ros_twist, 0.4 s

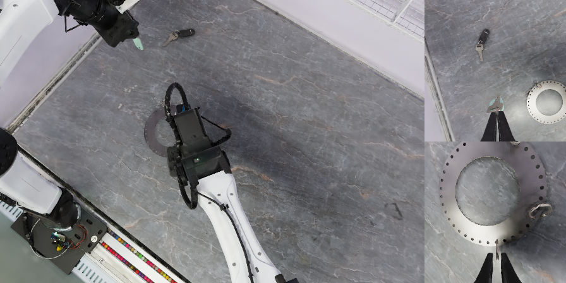R 272 162 31, 8 38 -92, 74 -64 -20, 11. L 400 384 185, 38 -12 -92, -26 -97 1, 1. Camera 169 7 769, 22 16 -96, 58 -81 0

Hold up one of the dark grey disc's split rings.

right_twist: {linear: {x: 0.000, y: 0.000, z: -0.001}, angular: {x: 0.00, y: 0.00, z: 0.00}}
right_gripper: {position: 0.011}
left_twist: {linear: {x: 0.000, y: 0.000, z: 0.000}, angular: {x: 0.00, y: 0.00, z: 0.00}}
left_gripper: {position: 0.000}
